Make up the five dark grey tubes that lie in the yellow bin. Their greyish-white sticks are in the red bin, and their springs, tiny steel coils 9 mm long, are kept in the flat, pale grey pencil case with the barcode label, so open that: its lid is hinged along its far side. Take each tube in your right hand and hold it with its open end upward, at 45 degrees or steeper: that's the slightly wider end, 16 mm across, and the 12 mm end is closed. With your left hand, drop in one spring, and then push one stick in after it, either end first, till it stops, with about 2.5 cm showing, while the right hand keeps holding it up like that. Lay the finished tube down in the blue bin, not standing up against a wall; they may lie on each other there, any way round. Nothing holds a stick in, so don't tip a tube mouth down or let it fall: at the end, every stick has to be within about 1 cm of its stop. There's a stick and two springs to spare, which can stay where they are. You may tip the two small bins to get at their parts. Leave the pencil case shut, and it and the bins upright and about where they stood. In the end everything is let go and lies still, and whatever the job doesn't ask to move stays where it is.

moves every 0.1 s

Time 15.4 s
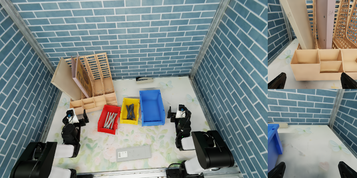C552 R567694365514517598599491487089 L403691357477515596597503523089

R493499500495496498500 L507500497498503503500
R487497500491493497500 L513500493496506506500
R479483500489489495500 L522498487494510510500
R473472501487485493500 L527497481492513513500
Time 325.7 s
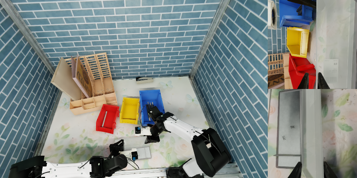C552 R511710316451585482492516598033 L477700312527551582505584446016

R501498502505501499500 L466477486498499503513
R501499502506501499500 L465481490498499504507
R503499502509502498500 L466480492499499503510
R503499502512502497500 L468478493499499502510
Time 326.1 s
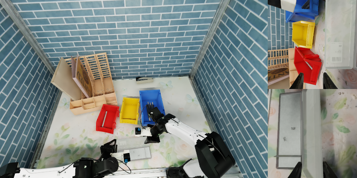C552 R510708316449585487492510599033 L467691309527551582506584446033

R504499502512502497500 L473478494499499501505
R504497499516503497492 L480481495
R505497496519504496492 L486487496
R506496490523505497494 L492494497
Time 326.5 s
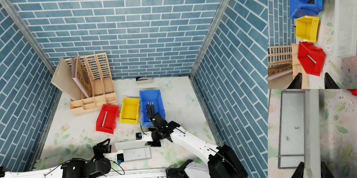C552 R511707311449586500491495599025 L461685307526551582505584446035

R506495489525506497500 L496497498
R505497491527508498500 L499496499
R503498493528508499500 L501495499
R502501499528510500500 L502494499500500497500
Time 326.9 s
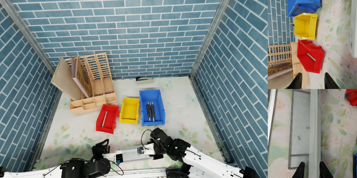C552 R512706301447583519488470595024 L460686307524552582503584446035

R501502505528511501500 L503493499500500497500
R500503508527512502504 L503494500500500497500
R498502508525511503500 L502496500
R497502508521511503500
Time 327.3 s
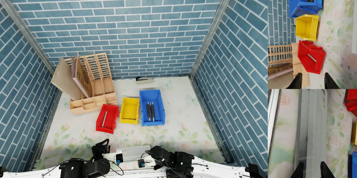C552 R512710296446576535487451586027 L460685307526552582505584446035

R498502508518512503500
R499500505513511502500
R501499501509511502500
R501490497506509502500
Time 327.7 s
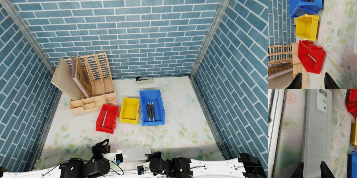C552 R511713292447573542487444582027 L460685307526552582505584446035

R503485494504507502500
R509476499501505501500
R511468504498505502500
R512466507497504503500
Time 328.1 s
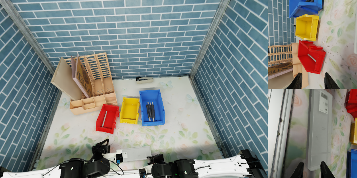C552 R513710288447574541487445583027 L460685307526552582505584446035

R512474506496503500500
R511486504497501497500
R508488504499501497500
R504486506500501500500
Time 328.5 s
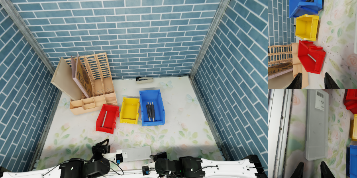C552 R517705289448577537488451586027 L460685307526552582505584446035

R502482508501502502500
R500480510501503503500
R500480509502503504500
R499481509502503504500
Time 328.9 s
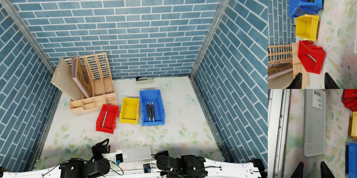C552 R519703290448578536490453588027 L460685307526552582505584446035

R499482509502503503500
R498484509503502503500
R497486508503502503500
R496488507504502503500
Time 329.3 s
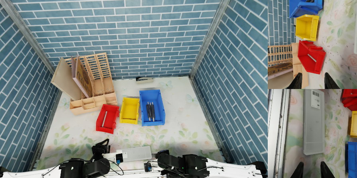C552 R520701290448578535491455589027 L460684307526551582505584446035

R496488508504502502500
R496488508504502503500
R496488509504502503500
R496489508504502502500
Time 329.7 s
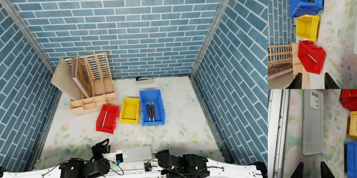C552 R519700290447577535491454588027 L460684307526551582505584446035

R496491506503502502500
R497494504503501502500
R498498503
R499499502
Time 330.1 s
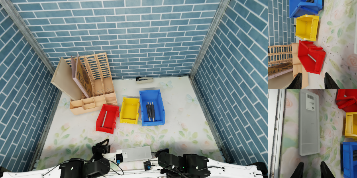C552 R519698292447576538493452587027 L460684307526551582505584446035

hold
hold
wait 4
R501502499
R501502499
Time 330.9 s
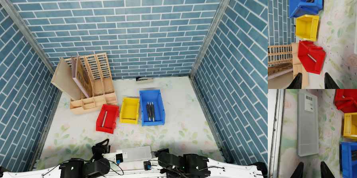C552 R518698292446575538494451587027 L460684307526551582505584446035

R501502499
R501503499
R501503499
R501503499
R501503499
R501502499
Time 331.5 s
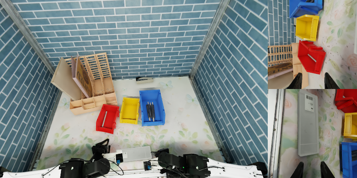C552 R518698292446575538493451587027 L460684307526551582505584446035

done
